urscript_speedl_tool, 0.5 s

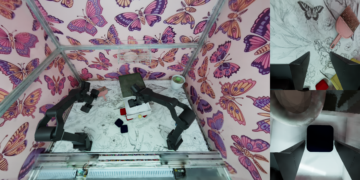R 24 696 436, -11 93 36, 95 -2 33, 65. L -353 692 435, 1 95 32, 37 -30 88, 45. Camera 799, -1 77 63, 100 1 0

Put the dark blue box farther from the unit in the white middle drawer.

speedl(in_tool([-0.034, -0.012, -0.133, 0.00, 0.00, 0.00]), a=5) # right
rq_move(64) # right
speedl(in_tool([0.000, 0.000, 0.000, 0.00, 0.00, 0.00]), a=5) # left
rq_move(121) # left
